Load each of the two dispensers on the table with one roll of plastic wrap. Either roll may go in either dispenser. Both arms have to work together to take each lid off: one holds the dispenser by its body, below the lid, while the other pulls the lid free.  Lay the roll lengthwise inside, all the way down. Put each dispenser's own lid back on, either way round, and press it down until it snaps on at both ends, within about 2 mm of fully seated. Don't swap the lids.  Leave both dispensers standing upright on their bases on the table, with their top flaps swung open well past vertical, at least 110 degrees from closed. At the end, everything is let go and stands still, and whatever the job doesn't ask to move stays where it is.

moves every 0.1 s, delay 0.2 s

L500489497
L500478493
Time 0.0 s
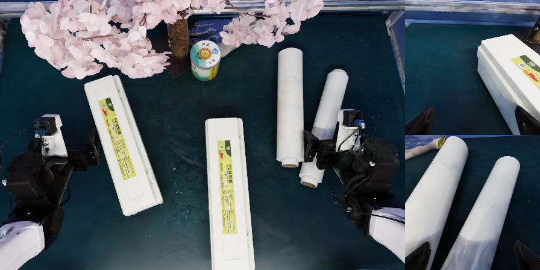C572 R579679306491556582600506507096 L425673305506542591600496495097

L503457486
L506441481499500500500
L517453479494500500500
L527474477488499500500
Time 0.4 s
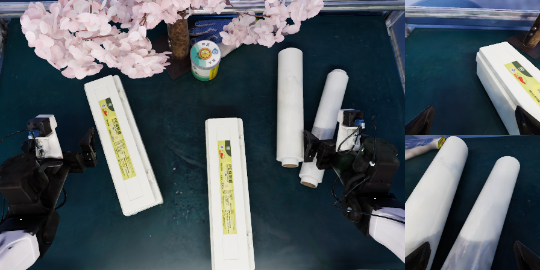C572 R579679306491556582600506507096 L426664303506540591600496495097

L532500473481498500500
L531514472478495501500
L528511473481493502500
L528506476484492502500
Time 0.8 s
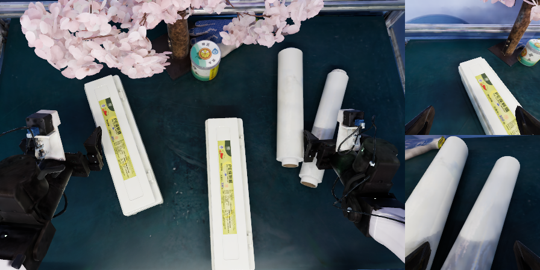C572 R579679306491556582600506507096 L437651297511544589599495490097

L514504483489491502500
L513502484489491502500
L516503484488491503500
L527502482487493503500
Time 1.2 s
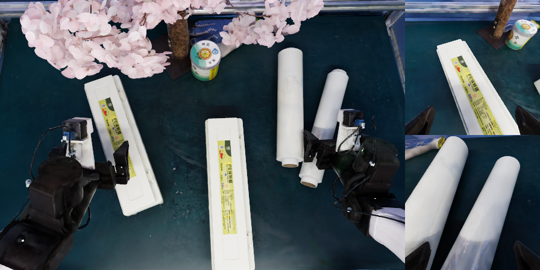C572 R579679306491556582600506507096 L450652291511556582599495490097

L518501486491493502500
L514502485491492502500
L516503484490491503500
L527501482488493503500
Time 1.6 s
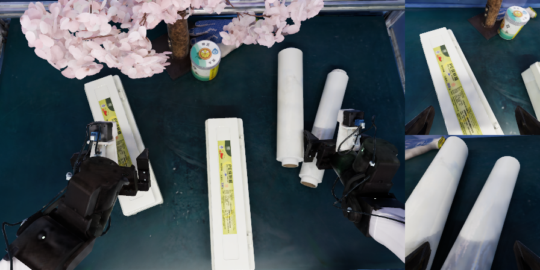C572 R579679306491556582600506507096 L461652286510565576600495492097

L519500486491493503500
L515501485491492503500
L516502483490492504500
L525501481489493504500
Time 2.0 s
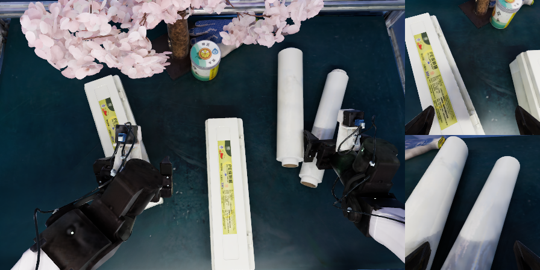C572 R579679306491556582600506507096 L471652282509572569600494493097

L517501485492494504500
L514503484492493504500
L515505482491493505500
L524504481490494505500
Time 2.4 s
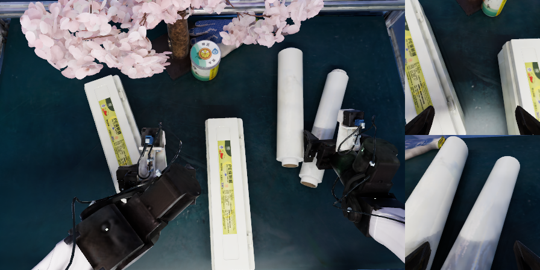C572 R579679306491556582600506507096 L482653277507578562600494496097

L517504484493496505500
L515506483493495505500
L516508480492495505500
L525509479491495505500
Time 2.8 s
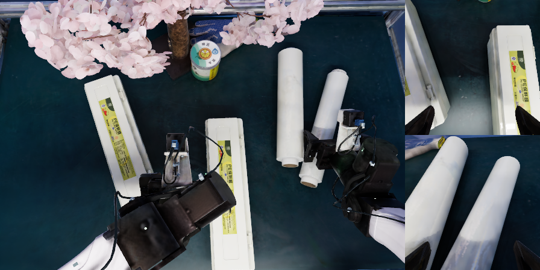C572 R579679306491556582600506507096 L492654273506583556600495498097

L518508482493496504500
L516508481492496504500
L515508480491496505500
L519508481491497504500
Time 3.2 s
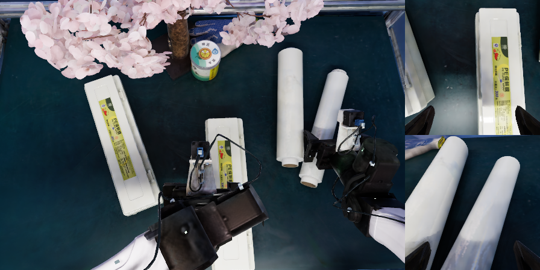C572 R579679306491556582600506507096 L503656268505586550600495499097

L517510480492498505500
L505508484493497505500
L502506488494497505500
L501505490495497505500
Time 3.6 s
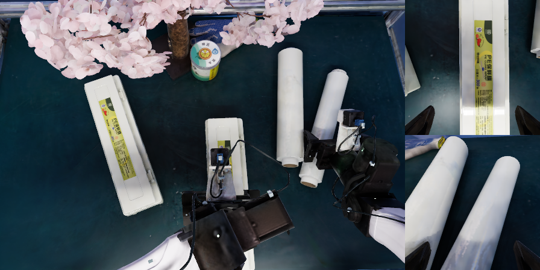C572 R579679306491556582600506507096 L511658264504589545600495501097

L502505490496498505500
L501506489496499506500
L499505490496499506500
L498504492496499506500
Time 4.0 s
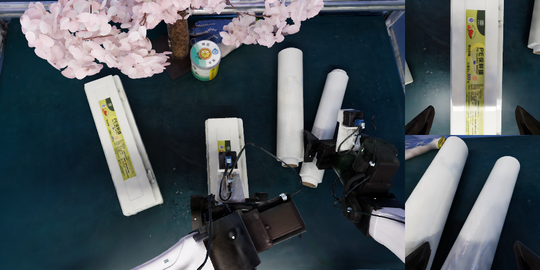C572 R579679306491556582600506507096 L515659262504591542600495502097

L497504493496498505500
L498504492497499505500
L497505492497499506500
L496504494497499506500
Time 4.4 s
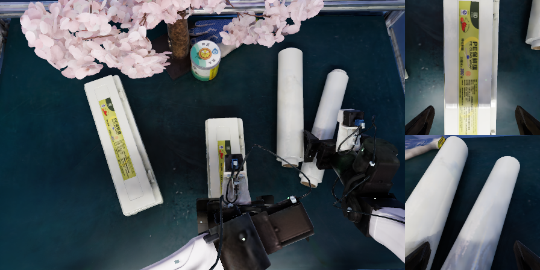C572 R579679306491556582600506507096 L517659260504592540600495503097

L493504495498499506500
L491503496498499506500
L490503497498499505500
L490503497498499505500
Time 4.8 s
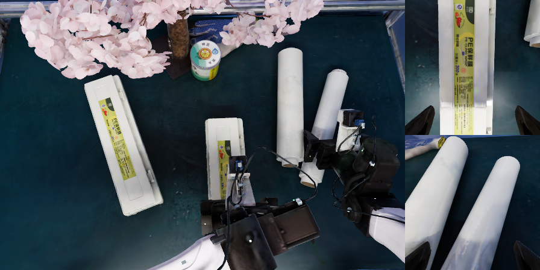C572 R579679306491556582600506507096 L519660259504592539600495503097

L491502497499499505500
L492502497499499505500
L494502498499499504500
L497501499
